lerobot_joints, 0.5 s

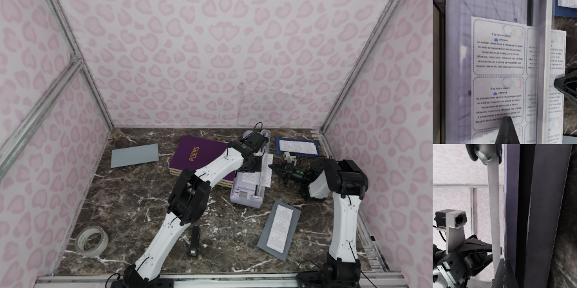R joints -8 140 55 84 -71 89, 451 -197 62, 43 90 -1, 0 -1 -100, 1. L joints -43 143 129 -48 3 -31, 433 -108 77, 30 -36 -88, -27 -92 28, 0. Camera -112 101 889, 65 -5 -76, -5 -100 3
{"right_j1.pos": -7.5, "right_j2.pos": 139.9, "right_j3.pos": 55.4, "right_j4.pos": 84.3, "right_j5.pos": -71.1, "right_j6.pos": 89.3, "right_grip.pos": 1, "left_j1.pos": -43.2, "left_j2.pos": 142.8, "left_j3.pos": 129.0, "left_j4.pos": -47.8, "left_j5.pos": 2.7, "left_j6.pos": -30.7, "left_grip.pos": 0}

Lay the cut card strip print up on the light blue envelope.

{"right_j1.pos": -15.8, "right_j2.pos": 136.6, "right_j3.pos": 53.1, "right_j4.pos": 78.7, "right_j5.pos": -77.8, "right_j6.pos": 86.0, "right_grip.pos": 0, "left_j1.pos": -43.2, "left_j2.pos": 144.4, "left_j3.pos": 128.3, "left_j4.pos": -50.5, "left_j5.pos": 2.8, "left_j6.pos": -30.7, "left_grip.pos": 0}
